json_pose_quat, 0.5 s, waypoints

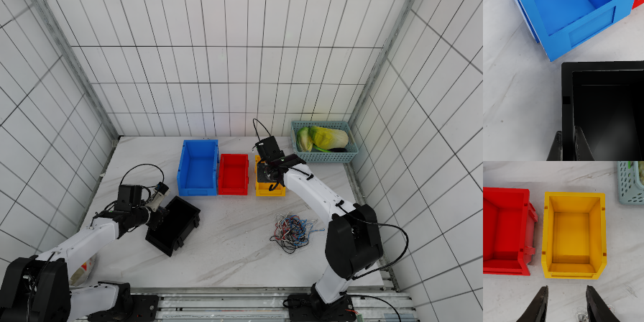R 402 -161 167, 55 -1 -83, 0 -100 1, 40. L 295 225 74, 51 -33 -79, -53 -85 1, 11. Camera -112 -56 878, 63 0 -78, 0 -100 0
{"right": {"position": [0.402, -0.161, 0.167], "rotation": [0.005, 0.958, 0.002, 0.287], "gripper": 0.040}, "left": {"position": [0.295, 0.225, 0.074], "rotation": [0.094, 0.910, -0.260, 0.308], "gripper": 0.011}}

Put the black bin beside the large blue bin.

{"right": {"position": [0.389, -0.171, 0.168], "rotation": [0.005, 0.961, 0.004, 0.278]}, "left": {"position": [0.297, 0.224, 0.100], "rotation": [0.096, 0.906, -0.262, 0.317], "gripper": 0.000}}
